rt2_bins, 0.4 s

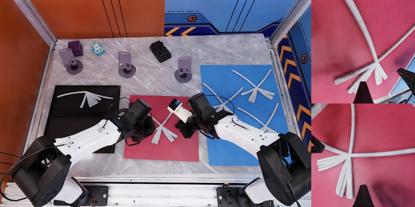R 271 -66 39, 15 53 -83, 77 -59 -24, 0. L 248 44 45, 16 -42 -89, 35 -82 45, 0. Camera 18 4 863, 40 3 -92, 1 -100 -2

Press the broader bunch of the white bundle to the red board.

0 128 128 122 128 128 128 255 127 128 122 128 128 128 255
